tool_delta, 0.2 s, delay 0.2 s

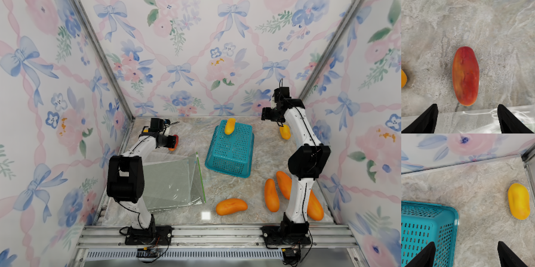R 389 672 660, 8 84 54, 99 1 -16, 73. L -186 773 570, 17 82 55, 97 -6 -22, 72. Camera 882, 0 78 63, 100 0 0

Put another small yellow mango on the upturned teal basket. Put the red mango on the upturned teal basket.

R505565511504498492501 L500500500500500500501
